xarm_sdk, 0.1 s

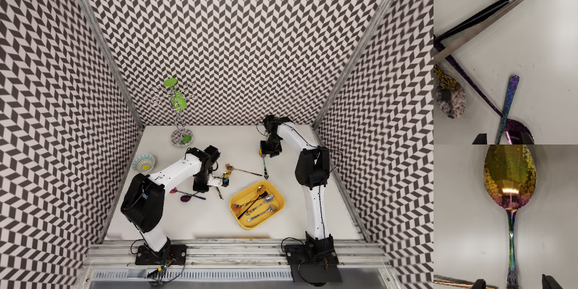R 451 -193 70, 1 4 -100, -4 -100 -4, 42. L 252 142 94, 0 2 -100, -100 8 0, 23. Camera -120 73 871, 63 0 -78, 0 -100 -1
right.set_servo_cartesian([451.0, -192.5, 70.4, -177.4, -0.5, -2.2])
right.set_gripper_position(375)
left.set_servo_cartesian([252.4, 141.7, 93.6, -180.0, 0.9, -94.3])
left.set_gripper_position(203)

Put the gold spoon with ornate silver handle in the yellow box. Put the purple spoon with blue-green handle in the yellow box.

right.set_servo_cartesian([449.0, -191.4, 69.4, -177.7, -0.2, -2.3])
right.set_gripper_position(383)
left.set_servo_cartesian([269.1, 218.2, 82.0, -177.8, 0.2, -106.5])
left.set_gripper_position(211)
